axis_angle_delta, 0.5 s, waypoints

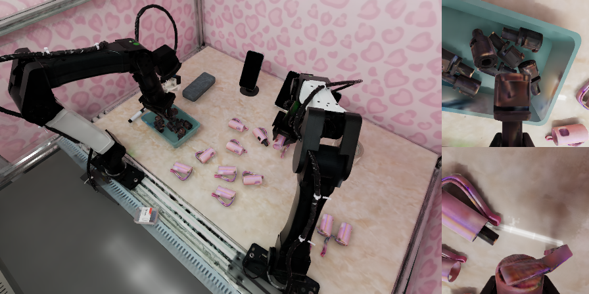R 365 -128 73, -5 18 -98, 10 -98 -19, 30. L 210 238 124, 10 -10 -99, 9 -99 11, 13. Camera -169 -224 733, 49 31 -81, 53 -84 0

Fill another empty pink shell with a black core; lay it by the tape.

right position: -2.8 2.6 3.0; rotation: 0.52 0.37 -0.77 22.9; gripper: 0.0
left position: -1.6 -7.1 3.9; rotation: -0.84 -0.25 0.49 17.9; gripper: 0.0
